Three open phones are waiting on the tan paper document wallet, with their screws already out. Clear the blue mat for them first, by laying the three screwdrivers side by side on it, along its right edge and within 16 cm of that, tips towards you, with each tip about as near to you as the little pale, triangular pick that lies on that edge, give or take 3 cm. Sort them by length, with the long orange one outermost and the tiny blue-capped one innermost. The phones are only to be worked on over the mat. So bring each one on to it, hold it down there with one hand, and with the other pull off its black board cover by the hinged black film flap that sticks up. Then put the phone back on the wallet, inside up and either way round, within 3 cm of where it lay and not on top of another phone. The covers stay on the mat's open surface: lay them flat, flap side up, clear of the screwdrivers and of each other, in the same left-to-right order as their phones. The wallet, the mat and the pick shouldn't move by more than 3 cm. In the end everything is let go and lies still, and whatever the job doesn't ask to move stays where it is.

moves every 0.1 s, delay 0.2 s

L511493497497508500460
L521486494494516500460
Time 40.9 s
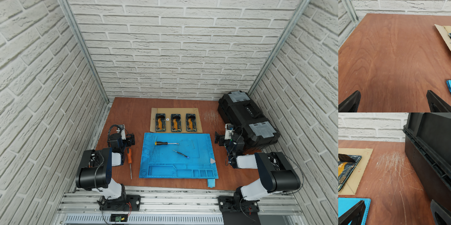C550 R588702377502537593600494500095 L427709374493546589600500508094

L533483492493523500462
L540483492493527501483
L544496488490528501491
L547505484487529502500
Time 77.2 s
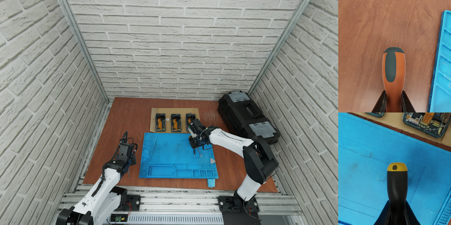C550 R541711360493595529595497532019 L438710337484581556597501526020

R513498509507521504490
R506498511508515504490
R502499511508511504490
R501501510506507504490
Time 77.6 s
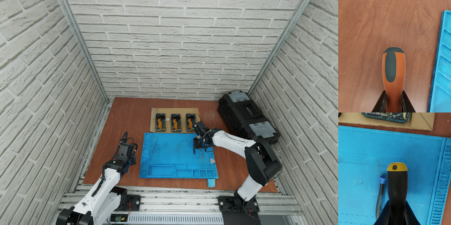C550 R549714360501595531599496511019 L438710337484581556597501526020

R499500509506505503490
R499499509505504503490
R499498509505504503490
R498498509505504503490
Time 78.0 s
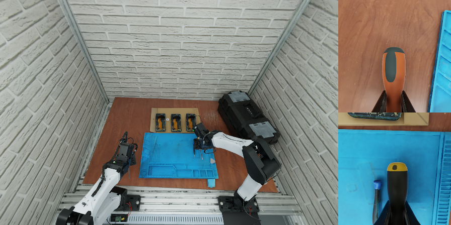C550 R549718360502595532600497504019 L438710337484581556597501526020

R498498508505503502490
R499495508505503502490
R498492508505502502490
R498490508505501502490
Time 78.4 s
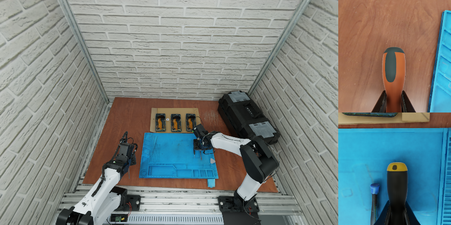C550 R550720360502595533600497501019 L438710337484581556597501526020

R498490507505501502490
R498490506504501502490
R498490506504501502490
R498491505504501502490
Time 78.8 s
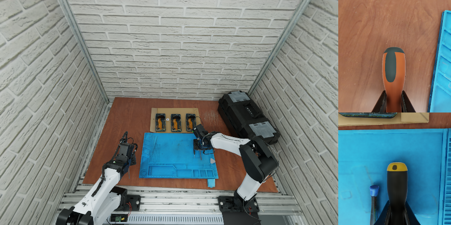C550 R550720361503594533600497501019 L438710337484581556597501526020

R498491505504500502490
R498491504503500502490
R499492503
R500494502
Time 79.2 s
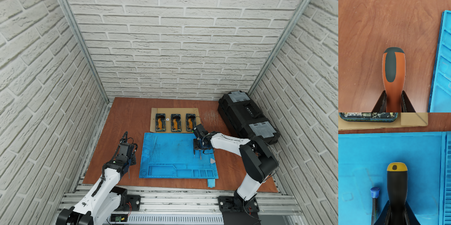C550 R549720361502594535600498500019 L438710337484581556597501526020

R500497501
hold
hold
hold
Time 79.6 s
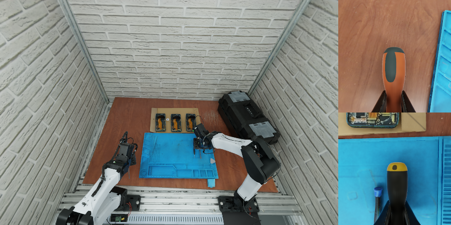C550 R549718362501593537600499500019 L438710337484581556597501526020

R501505499
R500509498
R500511498
R500512498
R499509499 L514499504500501499490
R499508499 L529498508
R500508499 L535496511501502498490
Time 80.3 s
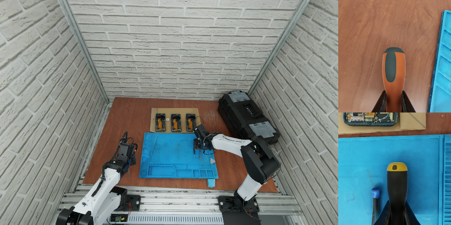C550 R549719362501593538600500500019 L438710337484581556597501526020

R500508498 L537491516503499496490
R500508497 L536488518506497495490
R501508497 L541485521507496495490
R501508497 L531487518507496495490
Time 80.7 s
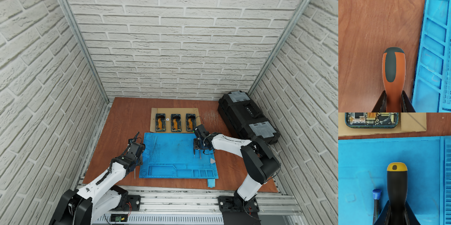C550 R549719362500592538600500500019 L449712337488584553598502519020

R500505498498500499514 L530488518506496495490
R500503499499500500513 L533489517506496496490
R499500500500500500511 L541489518505498496490
R495500500 L533490516505498496490
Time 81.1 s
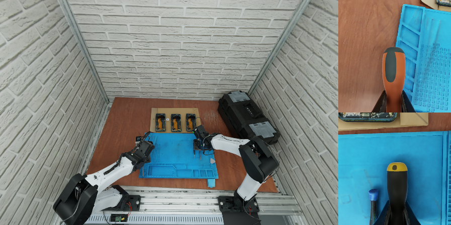C550 R550721362502593537600498499024 L460711341491583555598499518020

R495500500 L531489516505497495490
R496500501 L534490516505497496490
R497500501 L542491517504499496490
R497500501 L533492514504499496490
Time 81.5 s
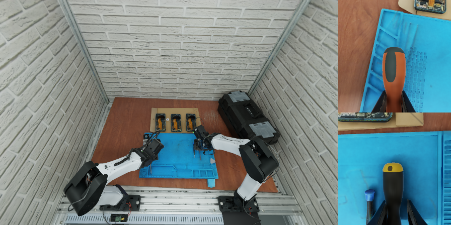C550 R551721362503593537600497499030 L471710345494582556598496517020

R497488501 L531492514504498496490
R497476501 L534492514504499497490
R497464501 L543492516503500497490
R500464501 L533493513503499497490
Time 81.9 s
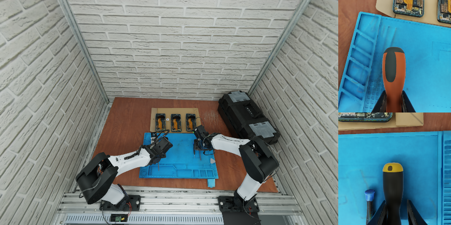C550 R550721362502593536600498499030 L482709348497582558599493515020

R509460495504500499500 L532492512503499497490
R517461487505500498500 L532493512503499498490
R523458483507501497500 L541494514502500498490
R521468484505501496500 L531496511
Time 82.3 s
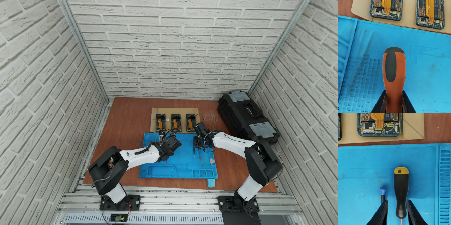C550 R548714363499592538600502500030 L493708351501581559599490513020

R529480480505501494510 L529496510501499499490
R538491474506501493510 L530496509501500499490
R546493468508501493506 L539496511501501498490
R537488480508501494500 L530497508
